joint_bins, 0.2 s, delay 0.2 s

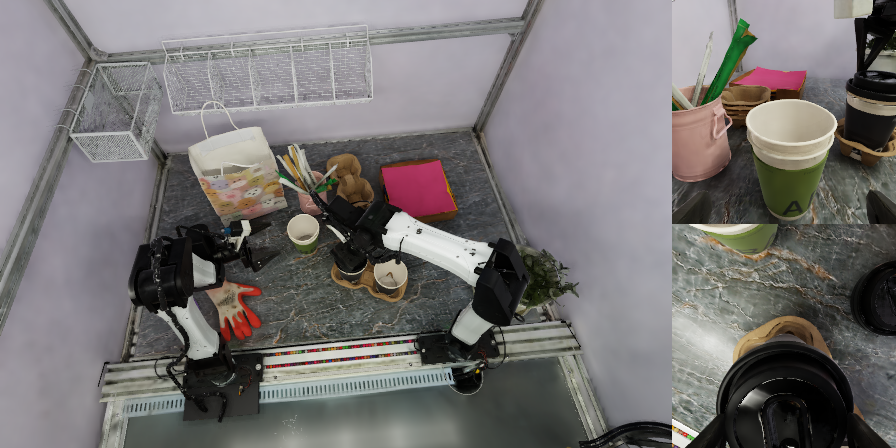R joints 50 92 78 -62 4 13, 231 -50 151, 21 14 -97, 59 -81 1, 70. L joints 6 108 28 62 80 17, 316 167 114, 25 -97 -4, -97 -25 1, 92. Camera -145 6 979, 49 -2 -87, -9 -100 -2

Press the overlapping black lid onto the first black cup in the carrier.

128 128 125 131 128 128 188 128 128 128 128 128 128 255
